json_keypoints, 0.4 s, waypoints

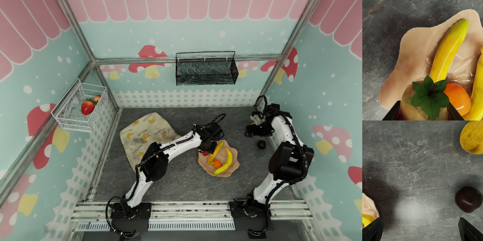R 371 -390 149, 26 10 -96, 9 -99 -8, 88. L 303 -115 107, 22 -25 -94, -46 -88 13, 48. Camera -128 43 903, 63 0 -77, -1 -100 -1
{"right": {"points": [339.5, -402.2, 264.6, 366.1, -336.4, 153.8, 376.0, -443.6, 145.2]}, "left": {"points": [276.8, -84.7, 220.1, 287.8, -144.6, 111.4, 318.9, -85.1, 102.8]}}

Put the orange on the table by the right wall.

{"right": {"points": [291.5, -317.8, 275.4, 280.5, -234.3, 174.0, 334.3, -326.2, 151.0]}, "left": {"points": [260.3, 11.9, 312.5, 294.2, -47.5, 209.0, 323.0, 7.9, 205.5]}}
